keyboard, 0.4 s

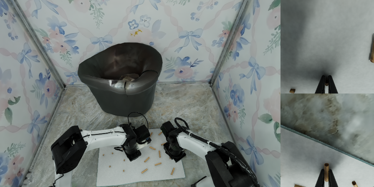R 136 859 303, 0 100 1, 53 1 -85, 6. L -80 860 311, 0 100 0, 51 0 -86, 6. Camera 876, -3 75 66, 100 4 0

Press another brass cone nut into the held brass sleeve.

R> a18 r52 s2 i8 q8 j10 x6 L> a7 r59 w2 k5 q5 l13 x4
